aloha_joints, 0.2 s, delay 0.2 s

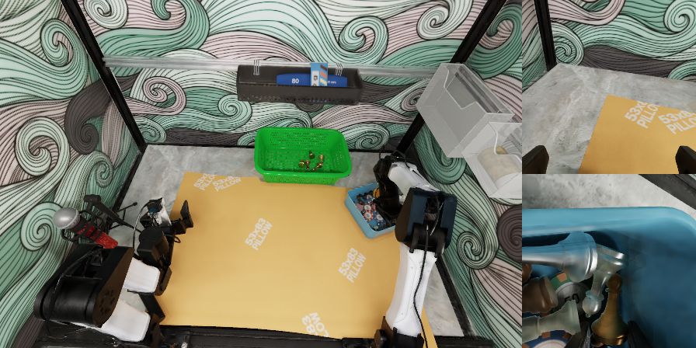R joints -10 137 112 -80 23 65, 382 -434 23, -31 -34 -89, -88 -26 40, 29. L joints -3 92 9 75 -11 -6, 358 317 120, 98 14 -12, 15 -99 8, 94. Camera -58 18 814, 63 2 -78, 4 -100 1
[-0.051, 1.598, 0.163, 1.317, -0.193, -0.099, 1.00, -0.170, 2.395, 1.947, -1.399, 0.396, 1.136, 0.31]

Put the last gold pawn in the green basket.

[-0.051, 1.598, 0.163, 1.317, -0.193, -0.099, 1.00, -0.172, 2.395, 1.947, -1.398, 0.393, 1.136, 0.00]
